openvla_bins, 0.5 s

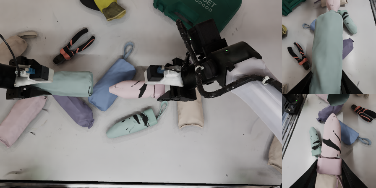R 54 -14 646, -67 28 69, -8 -95 30, 52. L -255 -28 641, 62 13 77, 0 99 -16, 49. Camera 737, 0 -21 -98

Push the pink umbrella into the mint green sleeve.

124 121 129 129 127 130 28 128 128 128 128 128 128 22
